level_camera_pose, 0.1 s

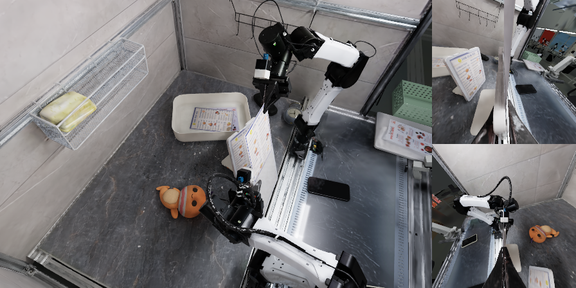R 134 518 509, -34 38 -86, -85 27 45, 1. L 125 716 380, 50 20 84, 85 -28 -44, 14. Camera 955, 0 80 60, 100 0 0
R534629377466538414415527545001 L531679345550520584585472456014

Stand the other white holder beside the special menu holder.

R533631377466540415415526546000 L531679345550520584585472456000
